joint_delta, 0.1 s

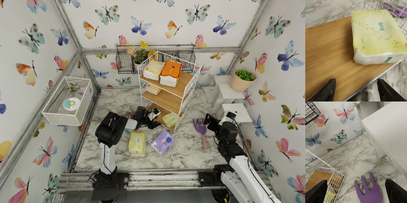R joints 3 39 22 -1 10 29, 296 -318 196, 94 -11 -32, -25 -88 -41, 89. L joints -26 116 54 22 36 23, 383 25 35, 32 -79 -53, -91 -40 5, 61. Camera -118 60 878, 63 0 -77, -1 -100 -1

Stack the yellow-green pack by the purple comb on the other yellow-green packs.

L474455446564443452519
